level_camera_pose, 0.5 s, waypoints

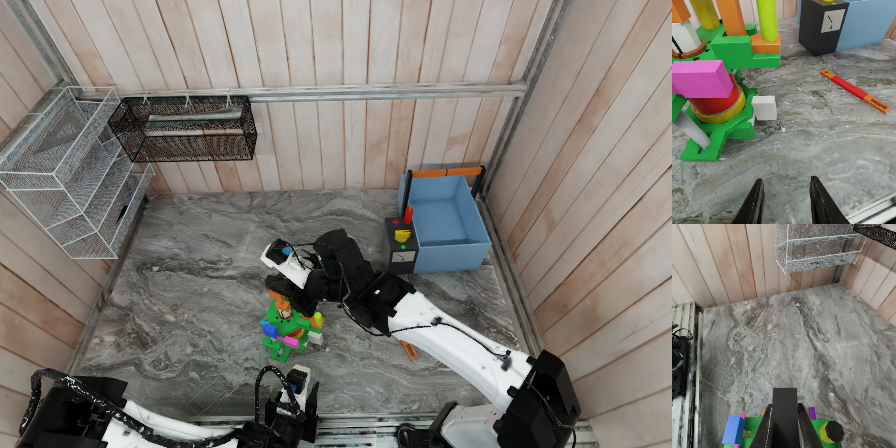R -132 624 360, -85 44 30, 33 0 94, 16. L -81 790 216, 28 42 86, 95 0 -31, 32. Camera 903, -2 78 63, 100 3 0
R467656340415544530533500594016 L480697304528542586595500469032

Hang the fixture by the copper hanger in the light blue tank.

R498644353429542556562500579000 L480697307531541586594499466032
